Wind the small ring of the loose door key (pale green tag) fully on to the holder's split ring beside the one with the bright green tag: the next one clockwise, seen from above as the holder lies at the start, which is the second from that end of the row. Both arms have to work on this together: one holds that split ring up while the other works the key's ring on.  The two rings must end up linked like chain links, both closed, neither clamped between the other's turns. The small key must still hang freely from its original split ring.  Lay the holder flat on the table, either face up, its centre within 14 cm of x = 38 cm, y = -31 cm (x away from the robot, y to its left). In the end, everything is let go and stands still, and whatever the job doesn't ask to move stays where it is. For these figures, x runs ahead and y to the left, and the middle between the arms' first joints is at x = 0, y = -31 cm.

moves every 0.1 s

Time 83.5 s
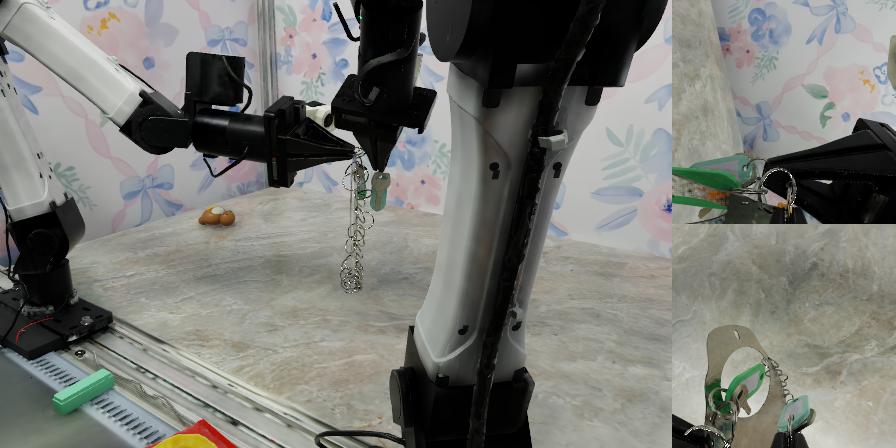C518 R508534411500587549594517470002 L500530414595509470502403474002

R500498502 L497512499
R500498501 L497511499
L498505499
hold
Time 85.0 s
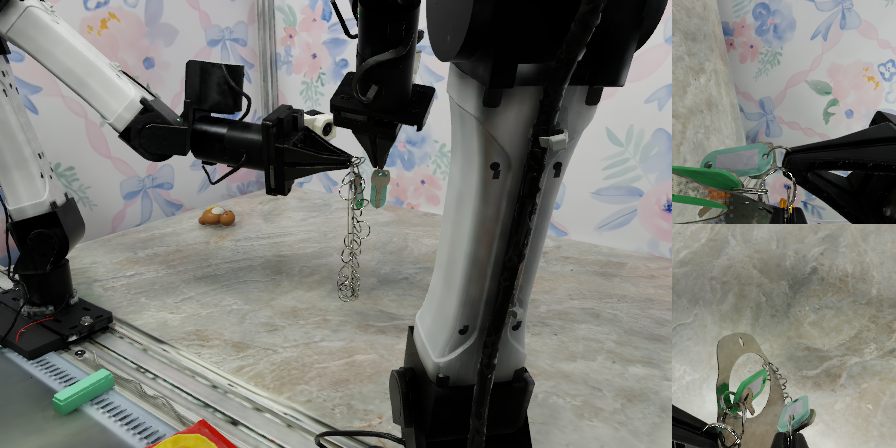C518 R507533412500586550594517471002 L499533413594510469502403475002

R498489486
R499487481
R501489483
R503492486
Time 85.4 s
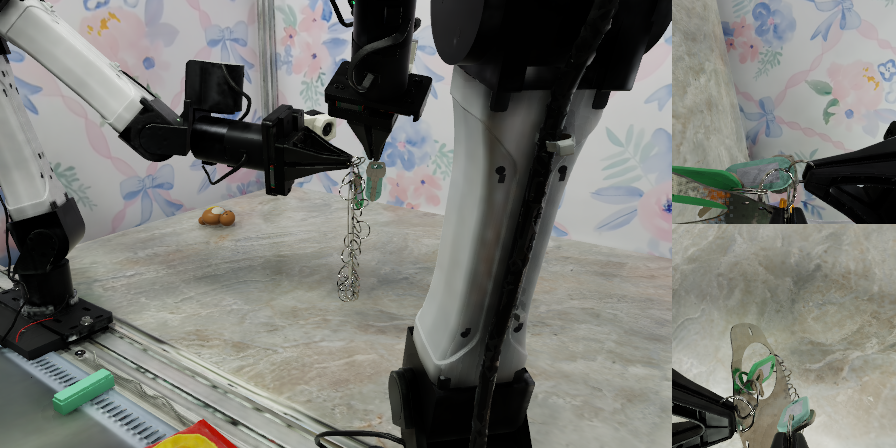C518 R506530409500586550594517471002 L499533413594510469502403475002

R504496490
R503499491
R503499492
R503498493
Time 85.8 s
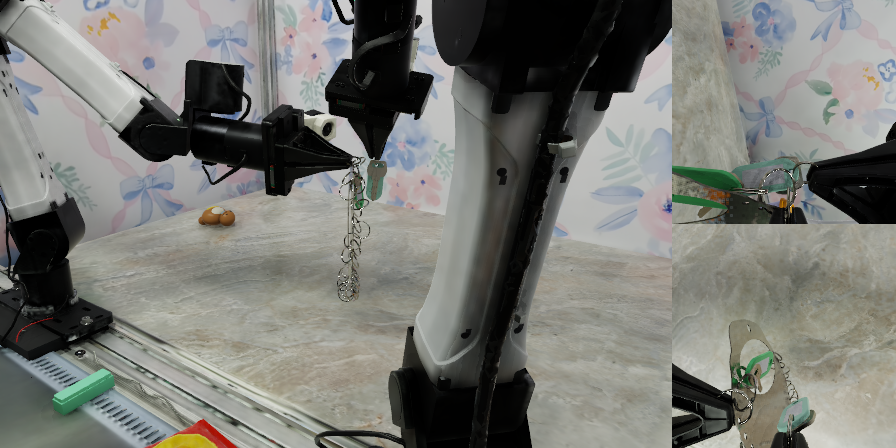C518 R506529408500586550594517471002 L499533413594510469502403475002

R502498494
R502499496
R501501498
hold
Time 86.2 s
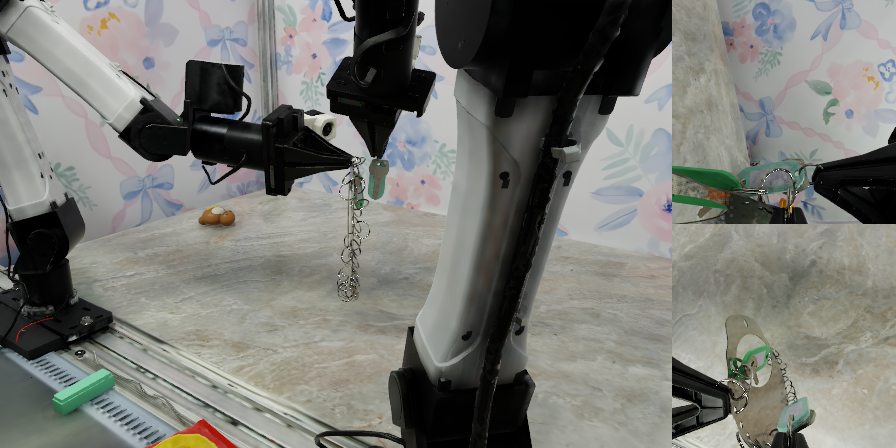C518 R507529407500587550594517471002 L499533413594510469502403475002

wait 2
R499503506 L500501500502500500499
R498505511 L500500500503500499499
R497506512 L500500500503500499499
R496507515
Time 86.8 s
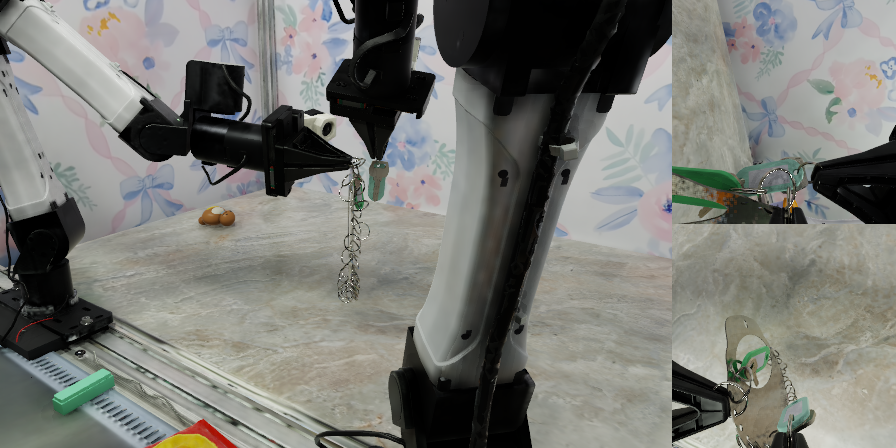C518 R507530408501587549594516470002 L499533413594511469502404473002

R496506516
R495505517
R495504518
R495502516
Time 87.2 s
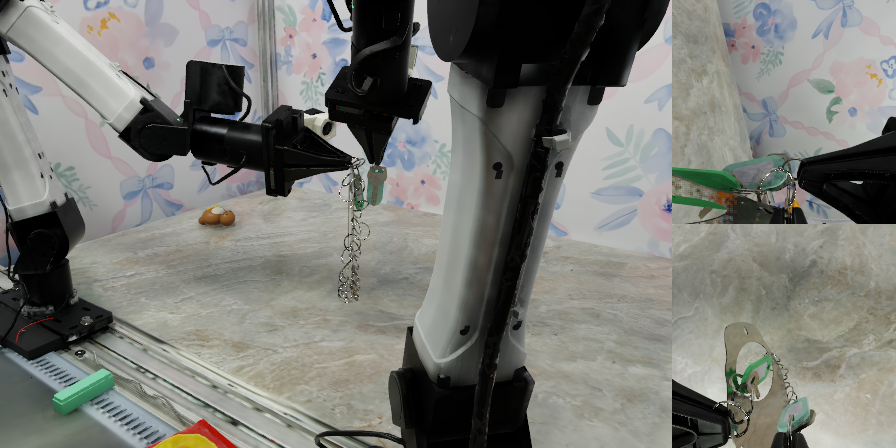C518 R506532410501588548594516470002 L499533413594511469502404472002

R493501514
R491500513
R491499511
R494500511
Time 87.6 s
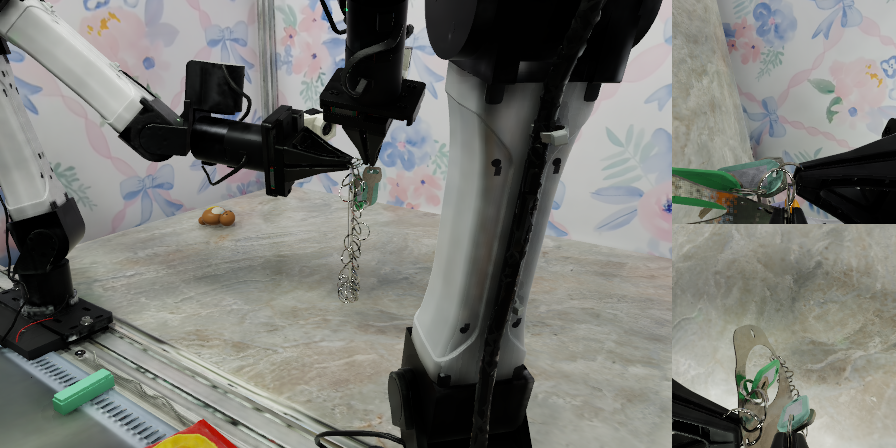C518 R505532411501587549594516470002 L499533413594511469502404472002

R496499510
R497499510
R497499509
R497500509
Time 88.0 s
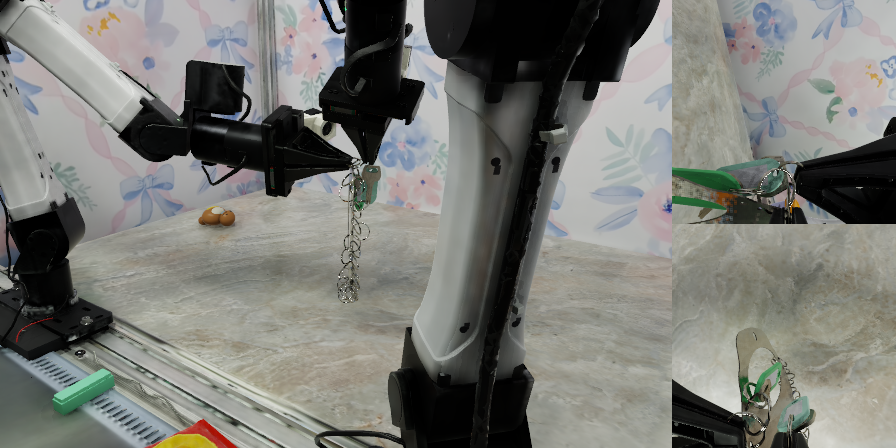C518 R505532412501587549594516470002 L499533413594511469502404472002

R497501508
R498500505
R498499503
hold
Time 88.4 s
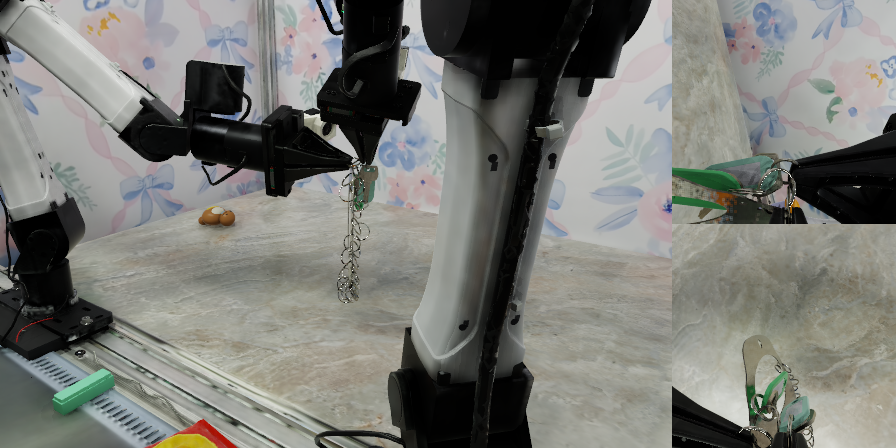C518 R504532413501587550594516470002 L499533413594511469502404472002

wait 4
R500501498
R500501498
R499501498
R498501499
R498501499
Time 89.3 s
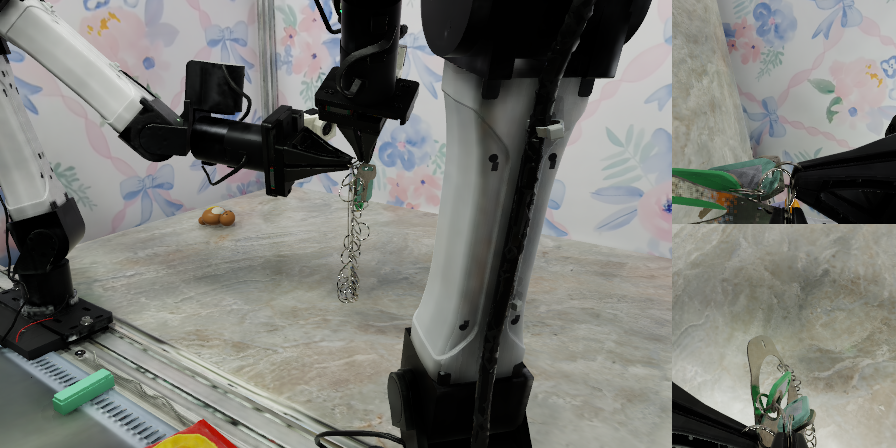C518 R503532414500586550594517471002 L499533413594511469502404472002

R498500499
hold
hold
hold
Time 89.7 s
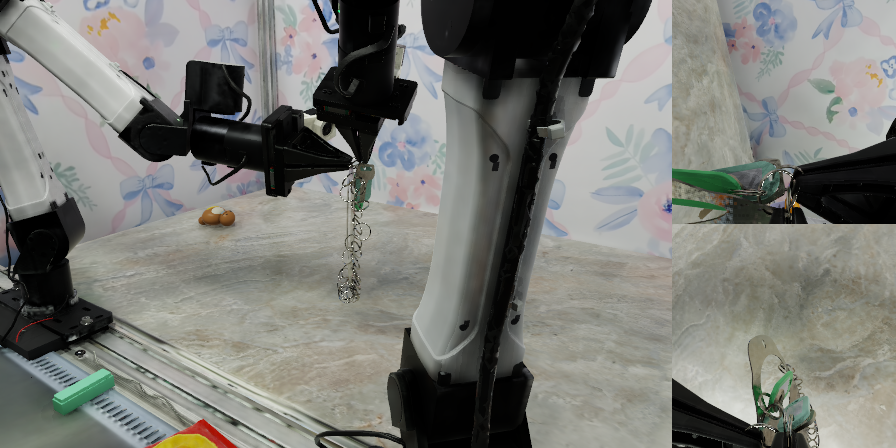C518 R503532413501586550594517470002 L499533413594511469502404472002

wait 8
R499501500
hold
R498500501
R497500501
R497500501
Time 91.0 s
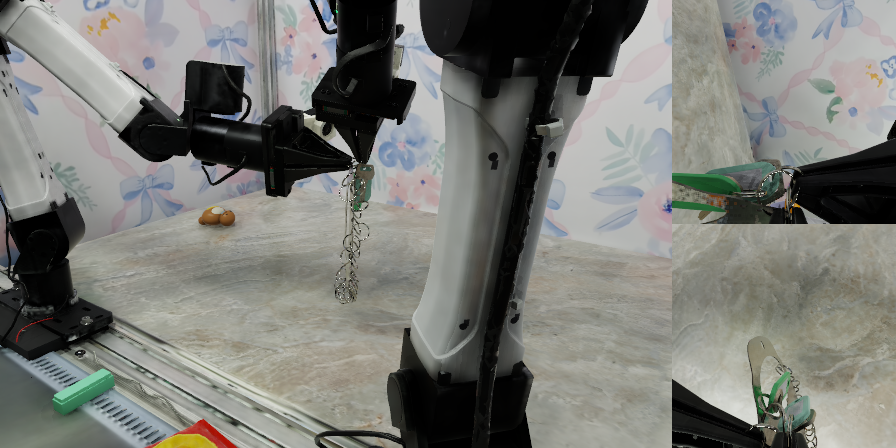C518 R503532414501587550594516470002 L499533413594511469502404472002

R496500501
R496500501
R496500501
R496500502 L501499500497499501499
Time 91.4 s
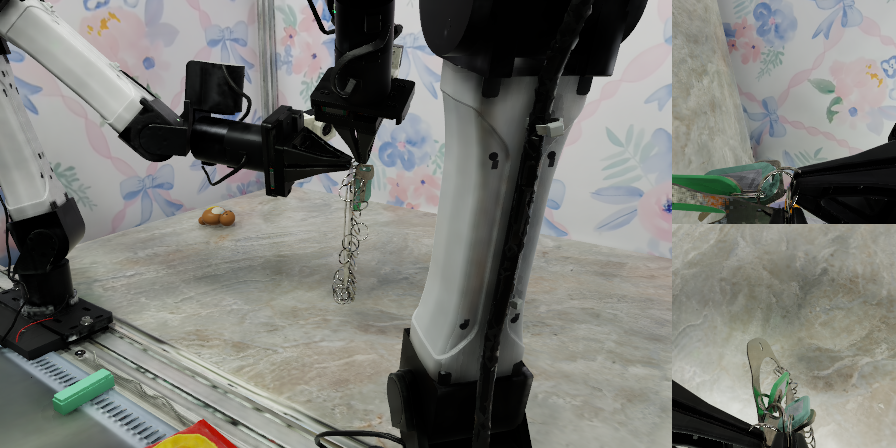C518 R503532413502587550594515470002 L499533413594511469502404472002

R496501502 L501499500493499502499
R496501502 L500499500489498503499
R496502502 L500499501487498504499
R496502502 L500499501490498503499
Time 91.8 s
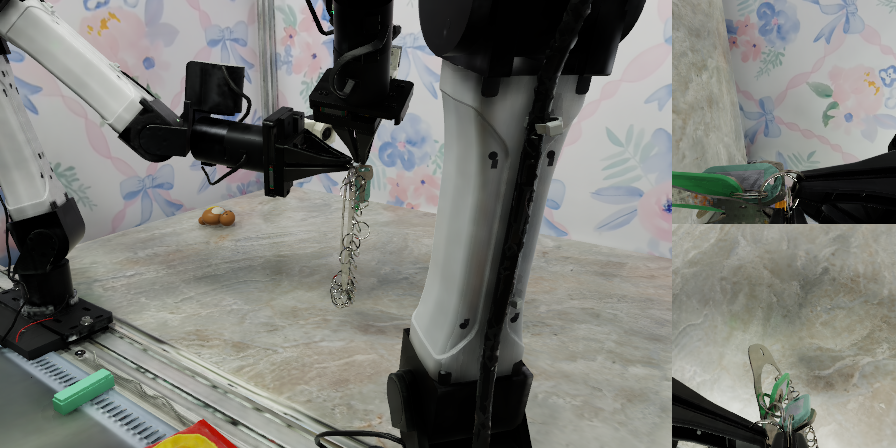C518 R502532414502587549594515470002 L499534414595511469505402481002

R498501502 L501498500494499502499
R498501502 L501498500496499501499
R498501502 L500498500
R499501502 L500498500
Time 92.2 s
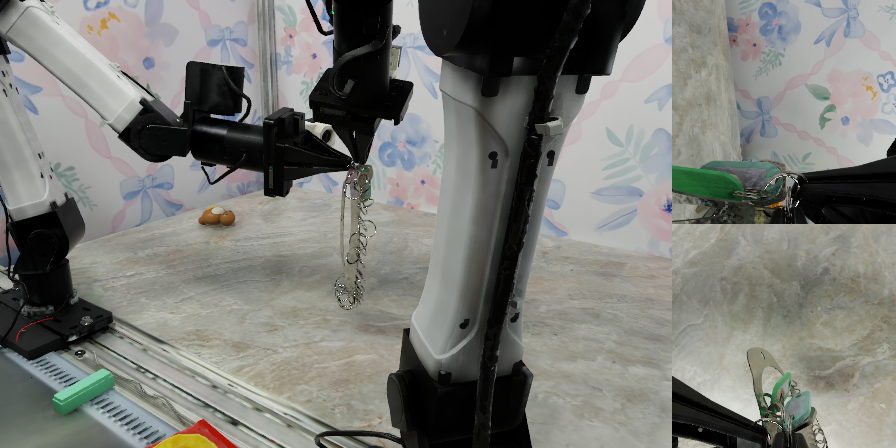C518 R502532414502587550594515470002 L499534414595511470507401484002

R499501502
hold
L500498499
L500498499
